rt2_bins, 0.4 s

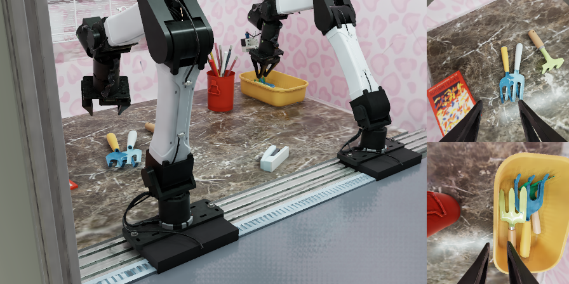R 500 -358 107, 28 -8 -96, 2 -100 9, 29. L 340 284 154, 52 -15 -84, -37 -93 -6, 58. Camera -725 739 562, 74 -54 -40, -59 -81 1

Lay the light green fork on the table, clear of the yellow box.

0 113 111 123 139 134 132 178 128 128 128 128 128 128 101
